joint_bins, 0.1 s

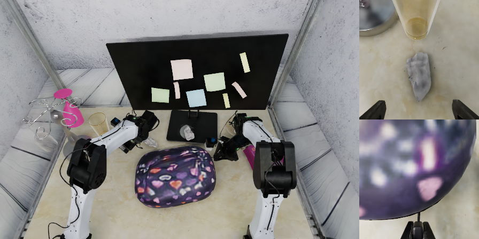R joints 0 114 83 -64 -35 -95, 355 -212 72, -5 57 -82, 100 6 -2, 9. L joints -26 129 104 -60 -41 -83, 457 207 73, 36 57 -74, 85 -52 1, 77. Camera -119 -67 888, 65 1 -76, -1 -100 -3

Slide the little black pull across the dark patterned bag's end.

127 122 120 131 128 127 0 131 130 125 134 127 132 226
